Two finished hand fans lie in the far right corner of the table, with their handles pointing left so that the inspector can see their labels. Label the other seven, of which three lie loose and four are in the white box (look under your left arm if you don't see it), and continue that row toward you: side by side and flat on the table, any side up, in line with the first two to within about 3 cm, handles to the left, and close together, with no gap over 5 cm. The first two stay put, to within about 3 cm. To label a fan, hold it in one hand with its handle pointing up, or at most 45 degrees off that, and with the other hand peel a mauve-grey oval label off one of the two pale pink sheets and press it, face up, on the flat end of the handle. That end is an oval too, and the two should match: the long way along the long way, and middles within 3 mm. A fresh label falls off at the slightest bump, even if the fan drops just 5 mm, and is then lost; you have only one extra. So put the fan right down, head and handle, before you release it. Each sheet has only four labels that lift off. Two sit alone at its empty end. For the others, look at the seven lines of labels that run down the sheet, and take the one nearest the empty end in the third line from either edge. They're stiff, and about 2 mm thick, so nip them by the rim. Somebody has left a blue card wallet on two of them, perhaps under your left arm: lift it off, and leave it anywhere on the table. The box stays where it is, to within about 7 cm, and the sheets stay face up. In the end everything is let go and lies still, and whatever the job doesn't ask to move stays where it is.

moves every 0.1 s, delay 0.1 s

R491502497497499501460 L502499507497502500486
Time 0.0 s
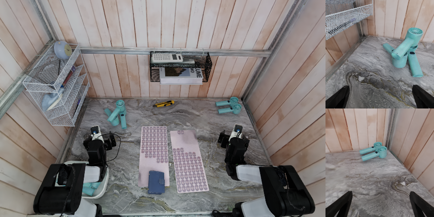C550 R601692371538527589593489464095 L423697369472529592596501529094

R482503495493498502460 L505497514494503500486
R471505491489498503460 L508494525489506500492
R463504489486498504481 L511491532486508501500
R471504490487500504490 L511495527485508501500
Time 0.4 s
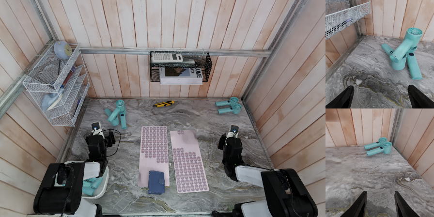C550 R594694369533534588594488469042 L424695375474533591596502527081

R473509486484502503500 L513502524482509501500
R472513483482502503500 L513510523478509501500
R469512483482501503500 L513512523477509501500
R469510482482501503500 L514511524477510501500
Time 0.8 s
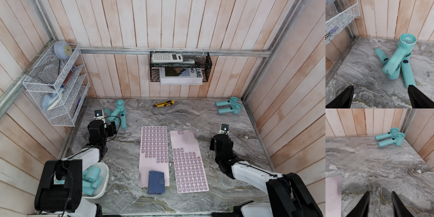C550 R581695367527547584596488476037 L426690386481543588598504519081

R470510481482502503500 L516511523476511501500
R471510481482502502500 L516511521477511501500
R470513480481502501500 L517510522477511501500
R470516479480502501500 L518510521476511501500
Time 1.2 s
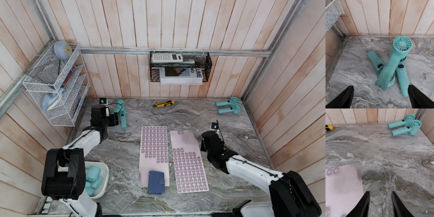C550 R568696364520561577598490482037 L429688397487556582599507510081

R472515479481502501500 L517510519477510501500
R471514479481501501500 L517510518476511500500
R468514479480500502500 L517511517475511500500
R468513480480499502500 L516512516476511500500
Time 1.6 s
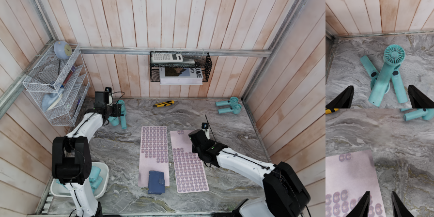C550 R557699360518573566598490485037 L433686408494569572600508500081

R466513479480499502500 L515517512477510501500
R466513477479499502500 L515522508477509501500
R467512477480499502500 L514524506479508501500
R466512477480498502500 L511527501483506500500
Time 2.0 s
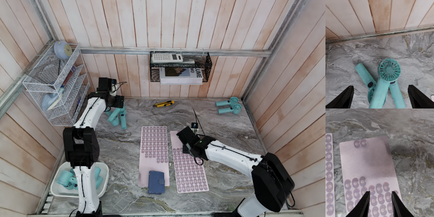C550 R542702356511585552599493491037 L437685420499579561599508490081

R466513476479498502500 L508531494485505500500
R468512477480498501500 L506530492488503500500
R467512476479498501500 L505521495492503500500
R466512475479497501500 L504513495495502500500
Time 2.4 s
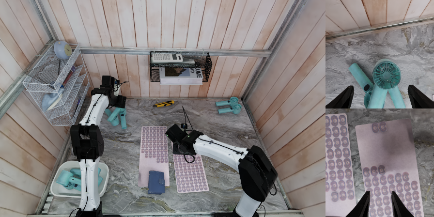C550 R531704352506592539600496495037 L438692420501584554599507487081

R468511476480497501500 L504507496496502500500
R467512475479497501500 L504504497497502500500
R467512474478497501500 L504504497497502500500
R468511476479497500500 L504505497497502500500
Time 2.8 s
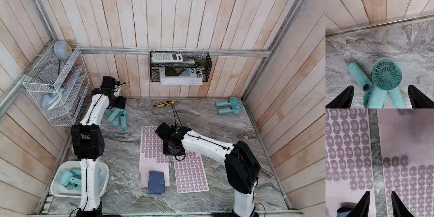C550 R517706349500597524600501499037 L438693420501585553599507487081

R473512477482497499500 L504506497497501500500
R480513480484498498500 L503507497
R485512482486499497500 L502505498
R489511485488499497500 L501501500
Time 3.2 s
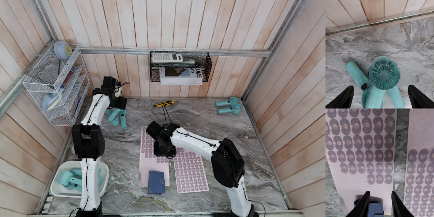C550 R506709346495599511600504502037 L439694419501586550599507486081

R493510487490499497500
R497509489492499496500
R499510492494500496500
R499511493495500496500
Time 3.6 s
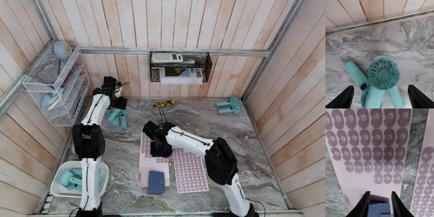C550 R502711346494600505600506503037 L439694419501587550599507485081

R500511494495500496500
R499511495496500496500
R499509495496499496500
R502507494496500496500
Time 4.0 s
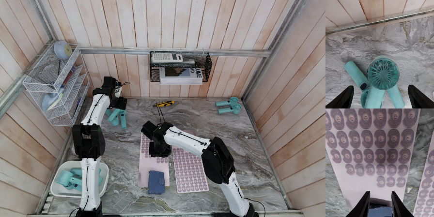C550 R501713346494600503600506502037 L439694419501587550599507485081

R503506493497499496500
R504505492497499496500
R504505492497500496500
R504505492497500496500
R504505493497500496500
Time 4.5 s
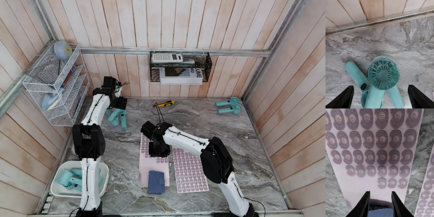C550 R500714346495600503600505503037 L439694419501587550599507485081

R504503496498500497500
R503501498
hold
hold
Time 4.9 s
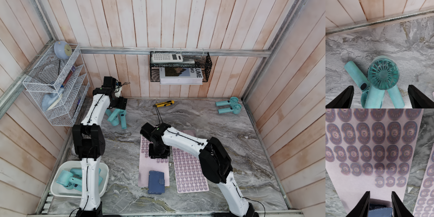C550 R501715344498600500600502503037 L439694419501587550599507485081

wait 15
R499501501 L501502502
R499503500500499499500 L502505503
R499504500 L502505504
R498506500 L503507504
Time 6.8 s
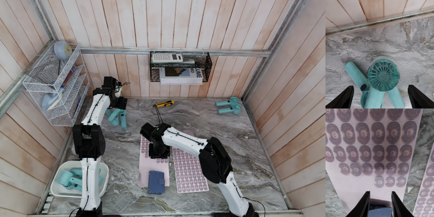C550 R501715344498600501600502503037 L439695420501587550599507485081

R498508499 L503506505500501500500
R498509498 L503504504
R498511498 L503504505
R499512498500499498500 L502506504
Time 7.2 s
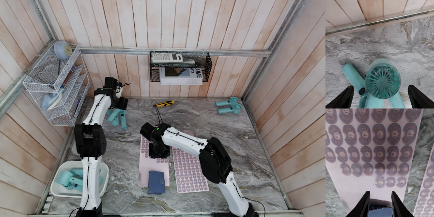C550 R501715345497600501600503503037 L439697421502587550599507485081

R500512498 L502505504
R501513497 L502507504
R501515497498499497500 L502507504
R502515496498500497500 L502505504
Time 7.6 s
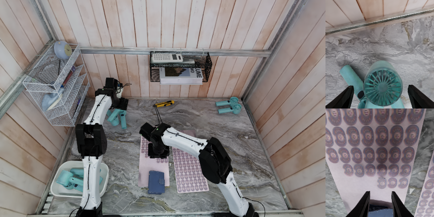C550 R500715345497600503600503503037 L439699422502587549599507485081

R503516496498500497500 L502505505
R502516496498500497500 L502506506
R502516496498499497500 L502505505
R503517495498499497500 L502506505500500500500
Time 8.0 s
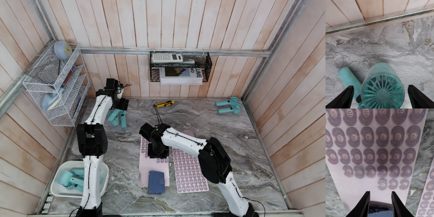C550 R500716345497600503600503503037 L440701423502587549599507485081

R503517495497499496500 L502506505
R504517495497499496500 L502505504
R504517495497499496500 L502507502
R503516495498499497500 L502508502
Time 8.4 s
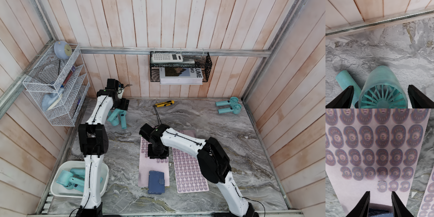C550 R500717345498600502600502503037 L440703425502587550599507485081

R503514496498499497500 L502507502
R503514496498500497500 L502505501
R504514495498499497500 L501502501
R503514495498499497500
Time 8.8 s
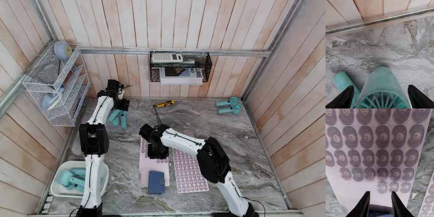C550 R500718345497600502600502503037 L440705426502587549599507485081

R504514495498499497500
R504513495497499497500
R504512495498500497500
R503508496
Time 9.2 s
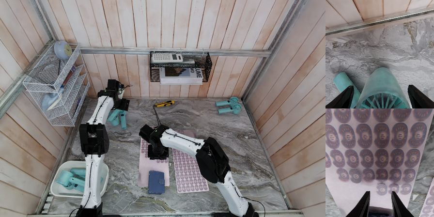C550 R500720345499600502600501503037 L440705426502587550599507485081

R501503498
hold
hold
R499499501
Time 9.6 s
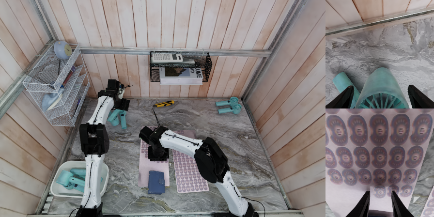C550 R501721344500600501600500503037 L440705426502587550599507485081

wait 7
R500502501499500500500
R500505501
R500505501
R500503501
hold
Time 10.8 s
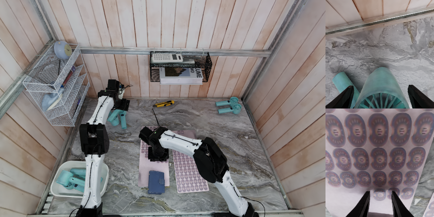C550 R501722344501600500600499503037 L440705426502587549599507485081

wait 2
R499502501499499500500
R499503500
R499503500
R499503500
R499503500
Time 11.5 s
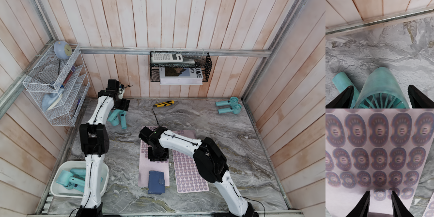C550 R501722344501600500600499503037 L440705426502587549599507485081

R499503500
R499503500
R499503500
R499502499
R500500500
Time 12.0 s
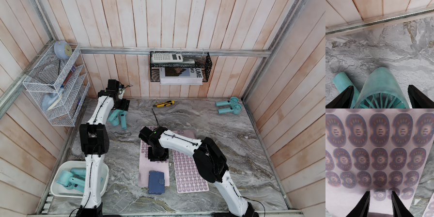C550 R501722344501600500600499504037 L440705426502587549599507485081

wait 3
R499500500500500500479 L500500499499500500460
R500500500500500500479 L501499499499500500460
R502500499500500499488 L500499499499500500460
R504497498 L500500499500500500460
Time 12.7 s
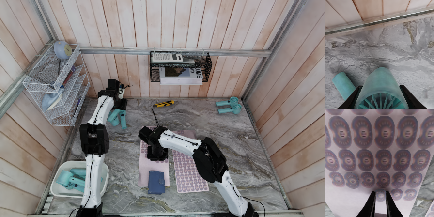C550 R500722344500600500600500505019 L440705426502587549599506485054

R504497498 L500500499500500500460
R504498498 L500500499500500500460
R504492498501500499507
R504486498502500500500
R504480498502501502500 L500490494
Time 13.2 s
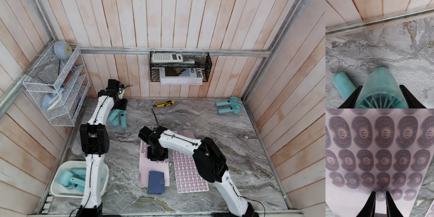C550 R500722344500600500600500505019 L440705426502587549599506485054

R505474499503502503500 L500480490501501500490
R507468498505504504500 L503469482501499499490
R508462497506506506500 L506456476501498498490
R508456498507508507500 L514456470499495496490
